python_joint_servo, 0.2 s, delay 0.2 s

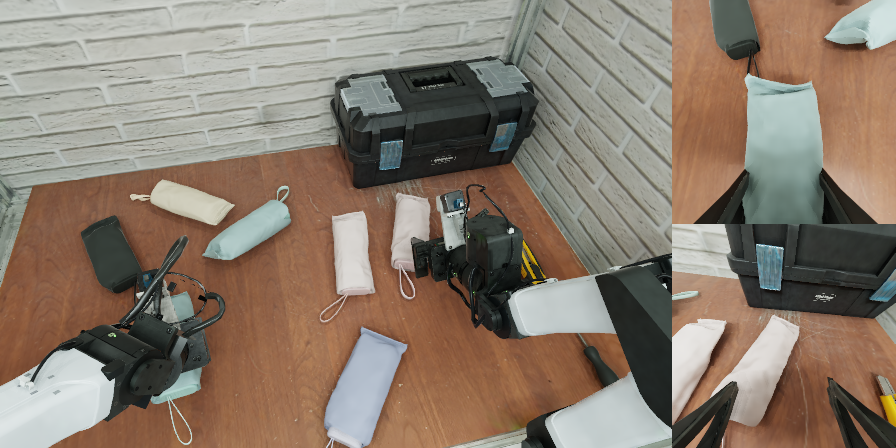R joints 4 86 23 36 4 -4, 381 -289 75, 88 0 -47, 4 -100 8, 94. L joints -37 80 42 -29 -26 -38, 276 190 66, 54 15 -83, 15 -99 -9, 56. Camera -41 -1 701, 61 -13 -78, -21 -98 0
right.servo_j([0.072, 1.509, 0.403, 0.625, 0.067, -0.061])
right.gripper.move(0.094)
left.servo_j([-0.646, 1.404, 0.734, -0.511, -0.462, -0.671])
left.gripper.move(0.056)

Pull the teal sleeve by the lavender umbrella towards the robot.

left.servo_j([-0.528, 1.195, 0.605, -0.351, -0.174, -0.215])
left.gripper.move(0.016)
